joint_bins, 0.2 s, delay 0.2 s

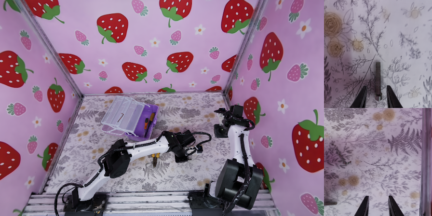R joints -20 78 60 -49 -9 -19, 298 -393 152, 42 0 -91, 0 -100 0, 29. L joints -65 141 119 -48 8 22, 209 -206 32, 1 -35 -94, -100 -2 0, 29. Camera -121 -100 900, 63 2 -78, -2 -100 -3

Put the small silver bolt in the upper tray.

128 128 128 128 128 128 81 128 128 128 129 128 128 84
